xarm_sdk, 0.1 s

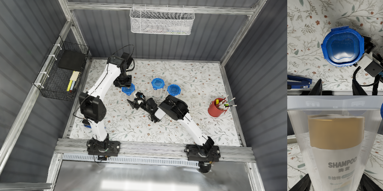R 354 160 40, 58 82 -3, 82 -58 0, 71. L 330 190 211, 9 0 -100, 0 -100 0, 46. Camera -190 39 1001, 50 3 -86, 5 -100 -1
right.set_servo_cartesian([354.0, 160.2, 40.1, -178.5, -88.2, 53.2])
right.set_gripper_position(624)
left.set_servo_cartesian([329.7, 190.4, 211.1, 179.7, -5.4, -0.2])
left.set_gripper_position(408)

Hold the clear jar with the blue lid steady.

right.set_servo_cartesian([346.7, 161.5, 42.1, -178.5, -88.2, 52.3])
right.set_gripper_position(258)
left.set_servo_cartesian([324.0, 191.1, 211.6, 179.7, -5.6, -0.4])
left.set_gripper_position(398)
